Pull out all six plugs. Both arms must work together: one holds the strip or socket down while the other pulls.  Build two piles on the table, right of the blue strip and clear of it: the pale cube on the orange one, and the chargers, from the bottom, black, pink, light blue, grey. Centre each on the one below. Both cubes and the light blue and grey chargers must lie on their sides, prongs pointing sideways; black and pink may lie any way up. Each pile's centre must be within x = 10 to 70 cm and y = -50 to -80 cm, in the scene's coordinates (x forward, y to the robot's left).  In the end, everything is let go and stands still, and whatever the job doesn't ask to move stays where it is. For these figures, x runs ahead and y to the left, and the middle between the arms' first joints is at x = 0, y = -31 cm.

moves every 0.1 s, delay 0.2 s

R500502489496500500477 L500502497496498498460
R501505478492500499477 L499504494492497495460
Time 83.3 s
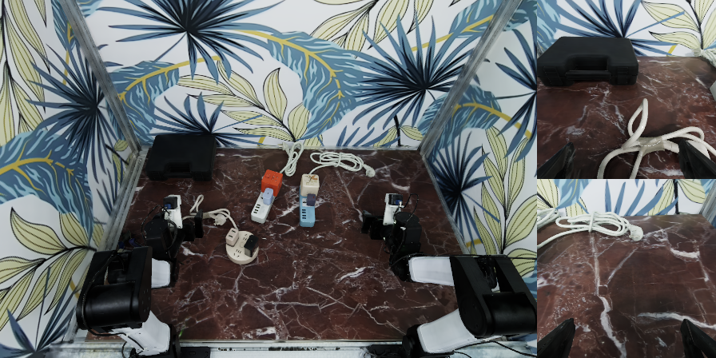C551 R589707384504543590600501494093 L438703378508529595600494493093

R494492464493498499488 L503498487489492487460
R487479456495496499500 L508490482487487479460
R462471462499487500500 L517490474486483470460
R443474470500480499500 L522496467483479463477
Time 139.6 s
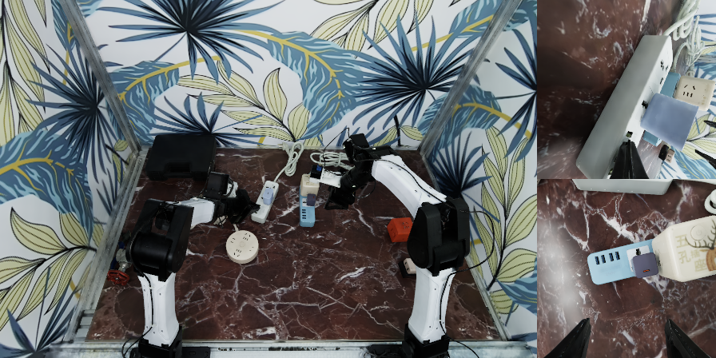C551 R544701386458589515531498595065 L495716388569562537554421529000

R409481533510511531500 L497509496496499502500
R424498526507508526500 L497509496496499502500
R437509521506506522500 L497509496496499502500
R459511512504503516500 L497509496496499502500
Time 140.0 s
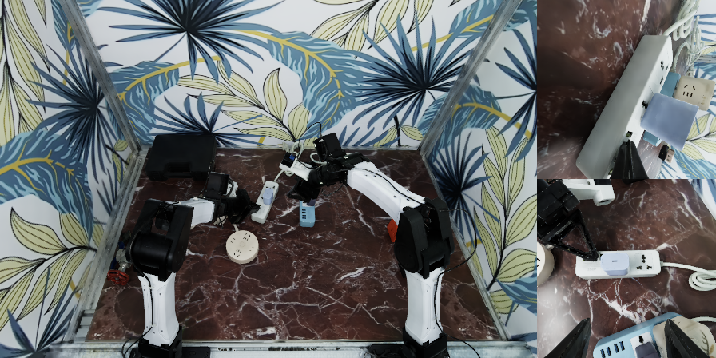C551 R512697395439573530541497591065 L495716388569562537554421529000

R475511507502502512500 L497509496496499502500
R486501506502501509500 L497509496496499502500
R490494506503500508500 L497509496496499502500
R491490505503500508500 L497509496496499502500
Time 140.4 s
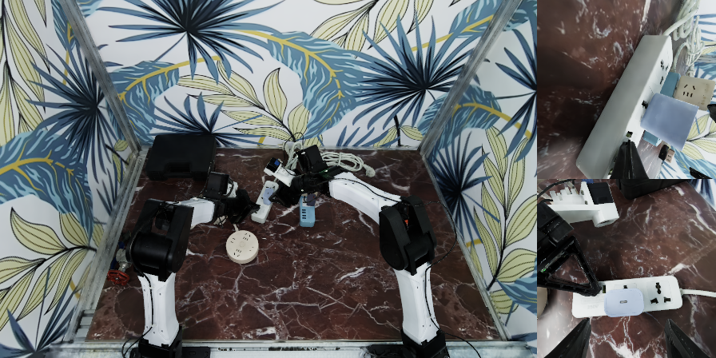C551 R504705395436570531544500590065 L495716388569562537554421529000

R492490504503499507500 L497509496496499502500
R492491503502499507500 L497509496496499502500
R492492502502499506500 L497509496496499502500
R493493502502499506500 L497509496496499502500
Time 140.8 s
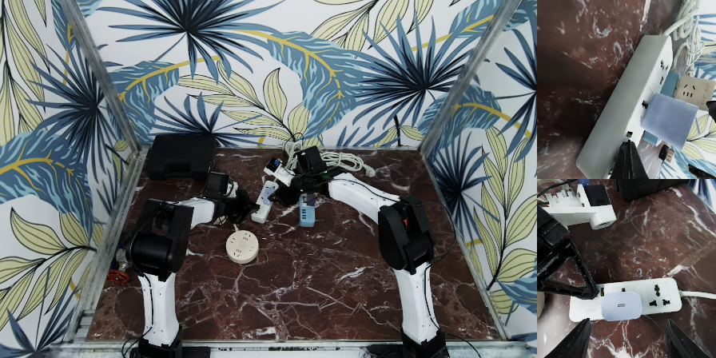C551 R503704396435568532545500590065 L495716388569562537554421529000

R495494502502499504500 L497509496496499502500
R497495501502499503500 L497509496496499502500
R498495502 L497509496496499502500
R500497501 L497509496496499502500
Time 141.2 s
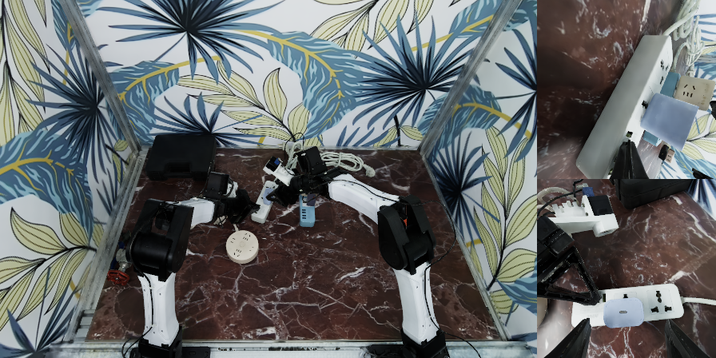C551 R501703397431565532544501590065 L495716388569562537554421529000

R501498500 L497509496496499502500
L497509496496499502500
L497509496496499502500
L497509496496499502500
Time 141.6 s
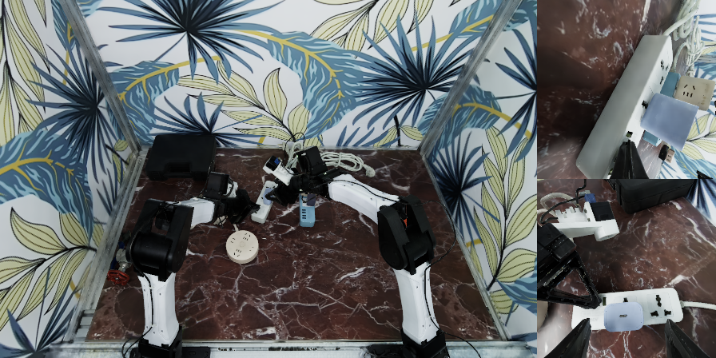C551 R501703397431564533543501590065 L495716388569562537554421529000

L497509496496499502500
R501498500 L497509496496499502500
R501498501 L497509496496499502500
R501498501 L497509496496499502500
R501498500 L497509496496499502500
R499500500 L497509496496499502500
R498503500 L497509496496499502500
R496510501 L497509496496499502500
R493517501501500501500 L497509496496499502500
R492523502 L497509496496499502500
R491528502 L497509496496499502500
R491529502 L497509496496499502500
R493527501 L497509496496499502500
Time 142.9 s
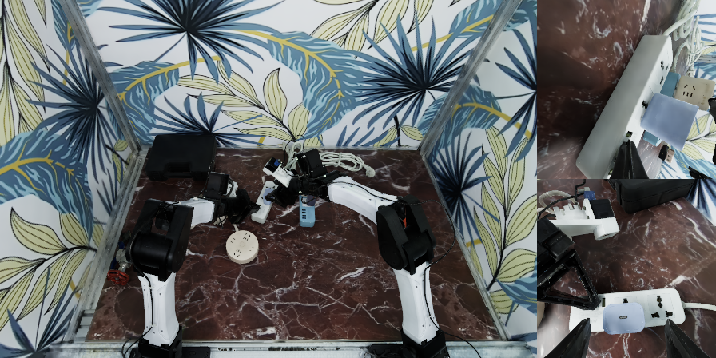C551 R500705397430563533543500590065 L495716388569562537554421529000

R495522501 L497509496496499502500
R496517501 L497509496496499502500
R496514501 L497509496496499502500
R497514500 L497509496496499502500
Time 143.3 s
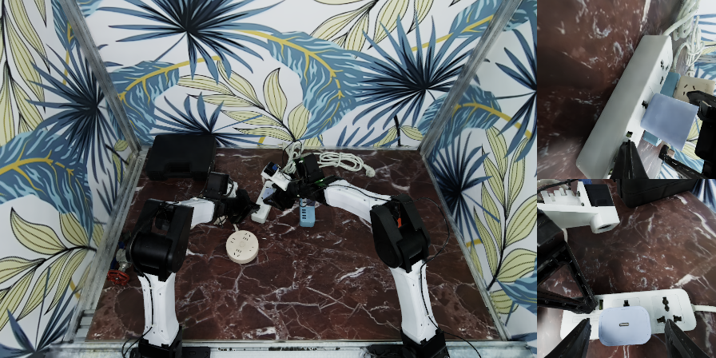C551 R499709397430563533543500590065 L495716388569562537554421529000

R497515499 L497509496496499502500
R497516499 L497509496496499502500
R497515499 L497509496496499502500
R498514499 L497509496496499502500
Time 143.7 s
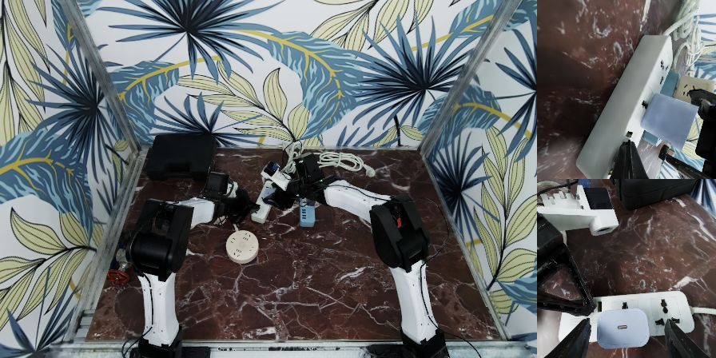C551 R499709398429562534543500590065 L495716388569562537554421529000

R499509499 L497509496496499502500
R501502501 L497509496496499502500
R500498502 L497509496496499502500
R500498502 L497509496496499502500
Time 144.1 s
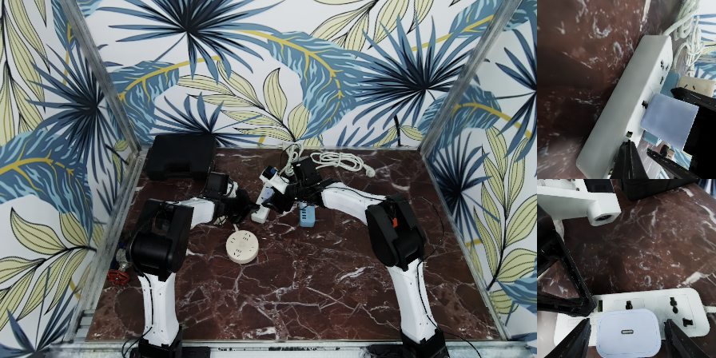C551 R498714397430564532543501590065 L495716388569562537554421529000

R500498501 L497509496496499502500
R500498501 L497509496496499502500
R500498501 L497509496496499502500
R500498501 L497509496496499502500
R500498501 L497509496496499502500
R500498501 L497509496496499502500
L497509496496499502500
R500498501501500500460 L496515493494499503500
R500498501501500500460 L494520490492498504500
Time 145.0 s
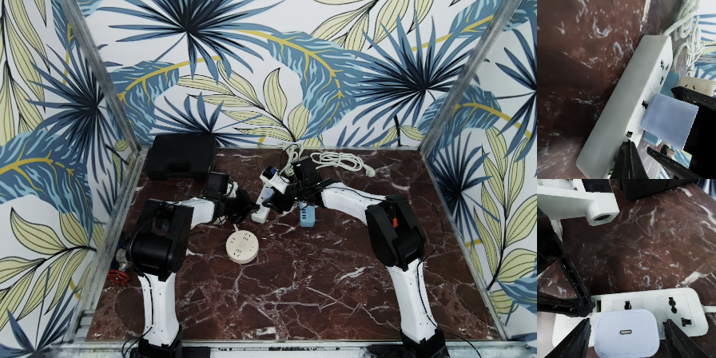C551 R498714397430564533543501590065 L495716388569562537554421529000

R500499500501500500460 L492527486489498506500
R500499500501500500460 L490534482487497507500
R500499500501500500460 L490534482487497507500
R500499500501500500460 L490534482487497507500
